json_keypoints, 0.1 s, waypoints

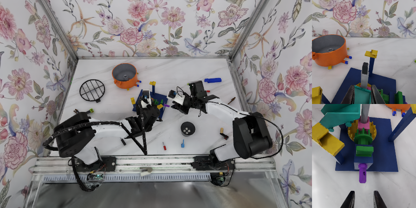R 297 -105 100, 30 64 -70, 94 -32 12, 25. L 300 40 166, 97 -2 -23, -2 -100 1, 22. Camera -159 4 903, 50 -1 -87, -1 -100 0
{"right": {"points": [260.2, -182.6, 184.3, 275.4, -98.2, 97.3, 317.9, -112.6, 102.6]}, "left": {"points": [183.1, 42.4, 194.2, 299.3, 18.6, 166.4, 300.2, 60.7, 166.0]}}

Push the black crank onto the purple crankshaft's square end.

{"right": {"points": [261.3, -175.6, 175.5, 276.0, -91.0, 88.6, 318.9, -105.7, 93.5]}, "left": {"points": [182.9, 41.9, 194.3, 299.1, 18.7, 166.4, 299.9, 59.7, 166.0]}}
